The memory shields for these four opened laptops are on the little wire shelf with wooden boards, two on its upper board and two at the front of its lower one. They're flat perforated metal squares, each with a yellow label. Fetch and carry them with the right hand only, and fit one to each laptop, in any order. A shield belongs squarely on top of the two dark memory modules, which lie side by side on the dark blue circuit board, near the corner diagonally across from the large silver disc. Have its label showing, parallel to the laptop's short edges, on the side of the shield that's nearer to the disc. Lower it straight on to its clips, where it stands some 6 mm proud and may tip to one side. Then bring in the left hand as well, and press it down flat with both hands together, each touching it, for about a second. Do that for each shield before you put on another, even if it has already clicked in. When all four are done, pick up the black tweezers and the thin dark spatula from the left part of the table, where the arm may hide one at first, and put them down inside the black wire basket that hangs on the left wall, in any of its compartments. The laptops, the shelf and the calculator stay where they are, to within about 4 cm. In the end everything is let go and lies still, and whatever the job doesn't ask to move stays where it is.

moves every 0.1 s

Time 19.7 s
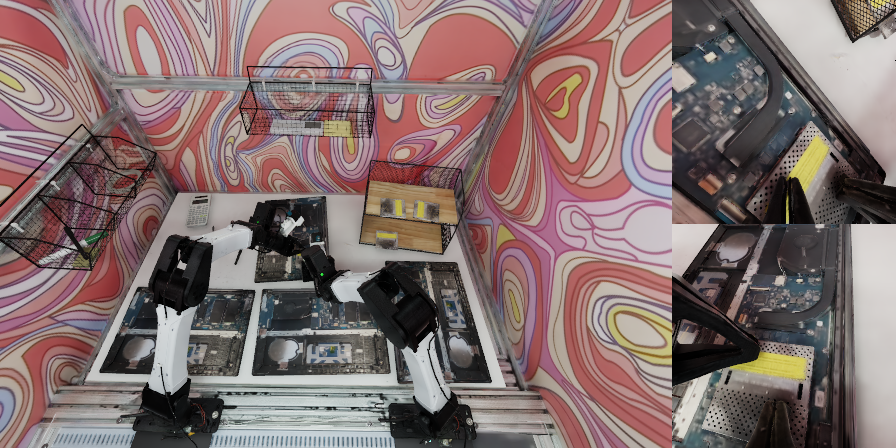C551 R481705381472561574596514525000 L474706391569570520565453440000

R505514495496500497500 L495511495498499503500
R506515495496500497500 L496511495497499503500
R506514495496500497500 L496511495497499503500
R506514495496501497500 L496511495497499503500
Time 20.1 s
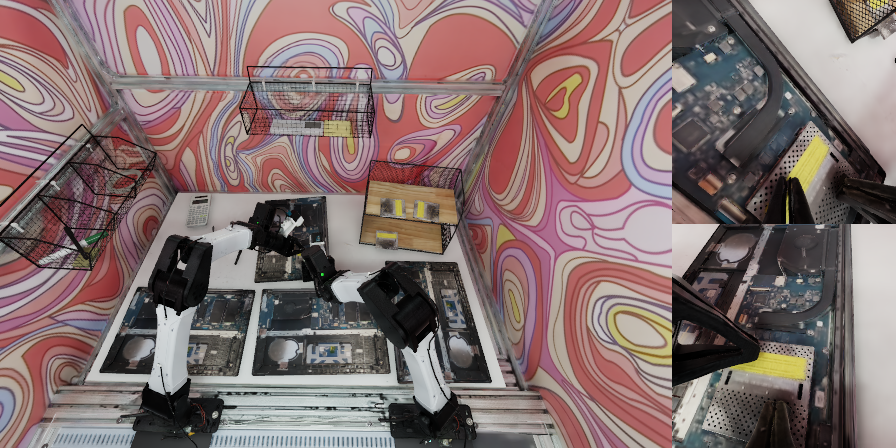C551 R481705381471561574596514525000 L474706391569570520565453440000

R506515495496501497500 L496511495497499503500
R506514495496501497500 L495511495497499503500
R506515495496500497500 L495511495497499504500
R505515495496500497500 L496511495497499504500
R506514495496500497500 L496511495497499504500
R506515495495501496500 L496511495497499504500
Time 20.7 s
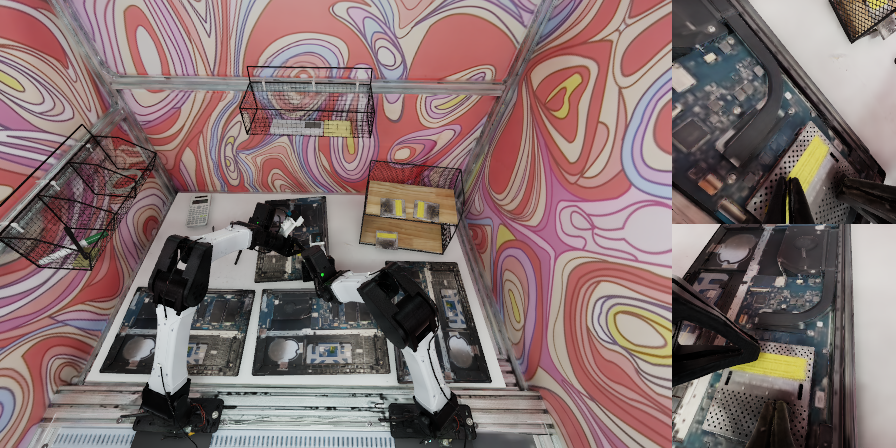C551 R481705381471560574596515525000 L474706391569569520565453440000

R506514495495501496500 L495511495497499504500
R506514495495500496500 L496510495497499504500
R506514495495500497500 L496511495497499504500
R506515494496500497500 L495511495497499504500
R506516494495501496500 L495512495497499504500
R506517494495501496500 L495513494497499504500
R507517494495501496500 L495514494497499504500
R506518493495500496500 L494514494497499504500
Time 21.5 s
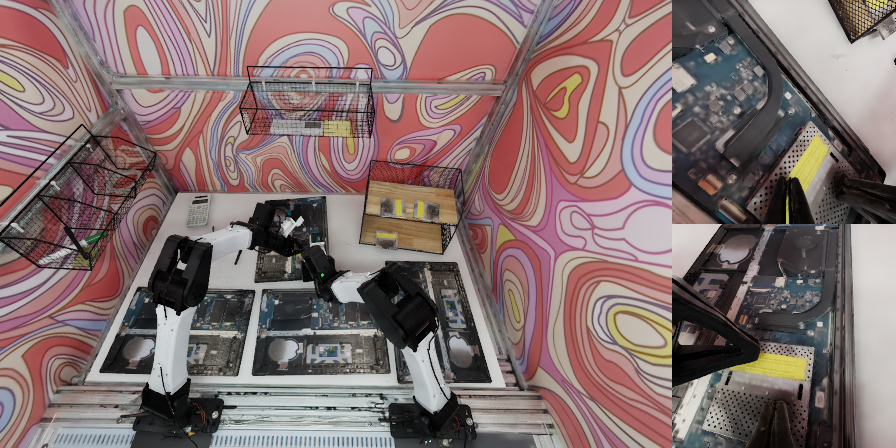C551 R481705381471560574596515525000 L474706391569569520564453440000

R506519493495500496500 L494515494497499504500
R506519493495500496500 L494515494496499504500
R507519493495500496500 L494515494496499504500
R507519493495500496500 L494515494496499504500
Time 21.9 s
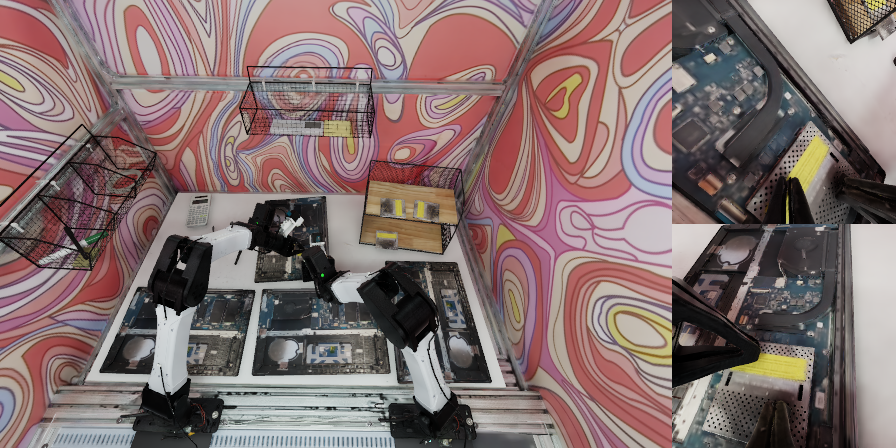C551 R481705381471560575596515525000 L474706391569569520564453439000

R507519493495500496500 L495515494496499504500
R507519493494500496500 L495515493496499504500
R507519493494500496500 L495515494496499504500
R507519493494501495500 L494515494496499504500
R507519493494501495500 L494515494496499504500
R507519493494500496500 L494515494496499504500
R506518493494500496500 L495515493496499504500
R507518493494500496500 L495515493496499504500
R507519493494501495500 L494515493496499505500
R507518493494500495500 L494515494496499505500
R500500500500500500500 L500500500500500500500
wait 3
R502490499498500498500 L499488499499500502500
R502479498497500497500 L498475499498499503500
